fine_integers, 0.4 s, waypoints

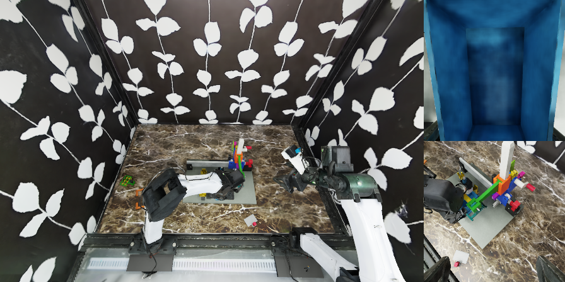R 202 -214 304, 51 53 -68, 71 -71 -2, 87. L 220 16 39, 25 1 -97, -1 -100 -1, 84. Camera -124 59 883, 63 0 -77, 1 -100 1
20209,-21441,30419,-24228,-9957,-10454,8722,21978,1559,3921,-31092,164,-3873,8360

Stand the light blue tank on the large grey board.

20217,-21447,30424,-24230,-9954,-10459,8764,22042,1281,5106,-31214,50,-4141,8544
